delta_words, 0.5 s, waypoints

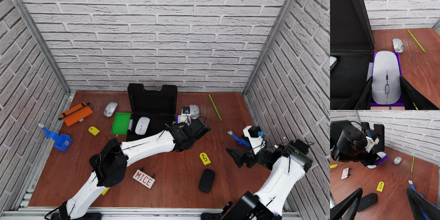R 291 638 355, -56 41 72, 79 1 61, 92. L 101 743 504, 5 60 80, 100 0 -5, 56. Camera 881, 1 77 63, 100 -2 0

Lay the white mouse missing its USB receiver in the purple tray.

R near 1 tipaway 0 open 1 L right 3 down 8 near 1 cw 1 tipright 1 close 6
